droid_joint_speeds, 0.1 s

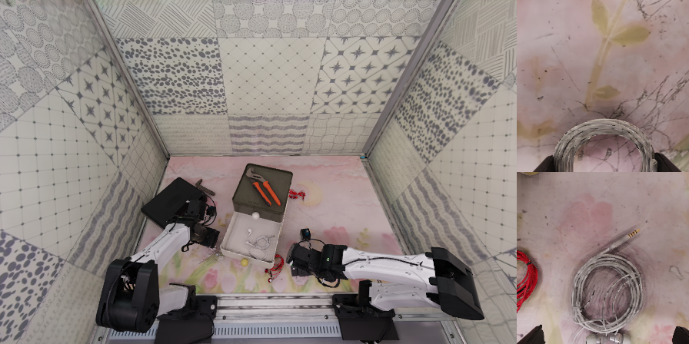R joints 69 72 40 -46 20 60, 132 -117 68, 37 5 -93, 12 -99 0, 88. L joints -7 74 37 -38 2 10, 236 264 44, 24 -9 -97, -29 -96 2, 65. Camera -101 57 878, 64 0 -77, -1 -100 0

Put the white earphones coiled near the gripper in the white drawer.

[0.00, 0.00, 0.00, 0.00, 0.00, 0.00, 0.05, 0.01, -0.04, 0.09, -0.13, 0.00, 0.01, 0.44]
